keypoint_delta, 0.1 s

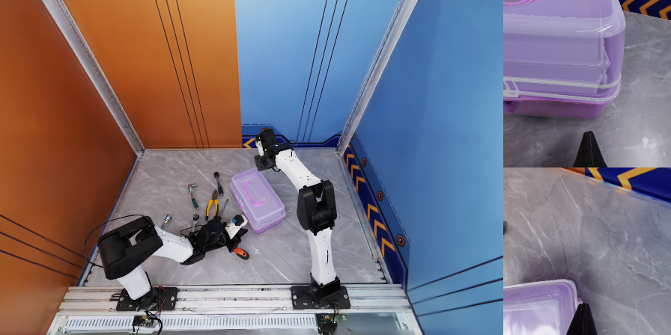R 51 734 645, -17 85 50, 94 -1 34, 0. L -31 832 361, 77 45 46, 52 -2 -85, 0. Camera 883, 0 76 65, 100 0 0

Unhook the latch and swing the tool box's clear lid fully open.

R497484465502508484501508485 L470490527506495496507494497
